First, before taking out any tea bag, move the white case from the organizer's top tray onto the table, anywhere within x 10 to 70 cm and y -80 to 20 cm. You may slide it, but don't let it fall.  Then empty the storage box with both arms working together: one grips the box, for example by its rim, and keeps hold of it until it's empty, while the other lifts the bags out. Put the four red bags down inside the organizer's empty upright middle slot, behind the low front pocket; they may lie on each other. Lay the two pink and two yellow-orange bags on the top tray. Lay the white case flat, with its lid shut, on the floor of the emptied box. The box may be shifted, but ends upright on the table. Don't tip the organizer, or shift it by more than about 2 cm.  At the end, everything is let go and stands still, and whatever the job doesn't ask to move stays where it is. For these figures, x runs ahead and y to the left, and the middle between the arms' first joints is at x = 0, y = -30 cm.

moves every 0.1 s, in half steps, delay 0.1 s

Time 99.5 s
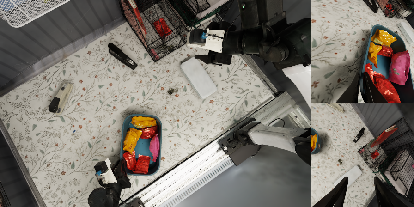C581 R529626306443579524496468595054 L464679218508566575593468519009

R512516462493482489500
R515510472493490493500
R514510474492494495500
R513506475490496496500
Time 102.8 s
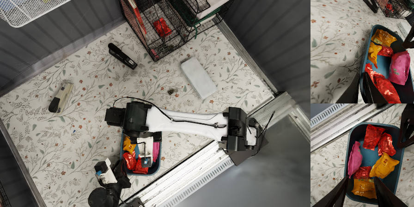C581 R494668240508592462400505491054 L464679218508566575593468519009

R509508496500498493500
R506504499
R503504499
hold
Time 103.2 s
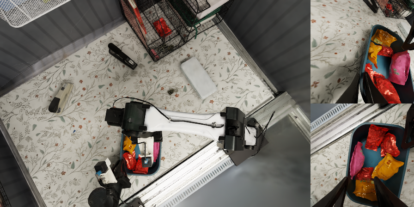C581 R495669240511592462401508491054 L464679218508566575593468519009

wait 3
R493508481501506503500
R488518459500508504500
R486534444500508504500
R484540436497508508500
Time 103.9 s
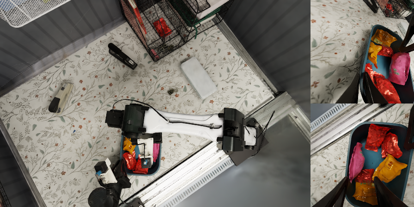C581 R496672236512592462401510492054 L464679218508566575593468519009

R482538449498506511500
R486534465498506511500
R486524477499506513500
R491520480499506513500
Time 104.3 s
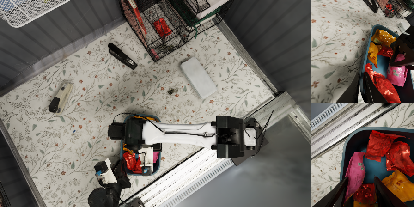C581 R496681230513591461401511493054 L464679218508566575593468519009

R494520480500504514500
R495528478501502513500
R496540472500500507500
R499552468
